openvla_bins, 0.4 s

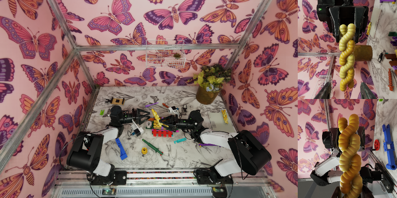R 71 136 744, -100 -6 6, 1 64 77, 25. L -6 99 772, 99 -13 9, 1 63 78, 45. Camera 885, -2 -63 -78

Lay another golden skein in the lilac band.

128 128 128 128 128 128 0 138 127 129 128 128 128 120
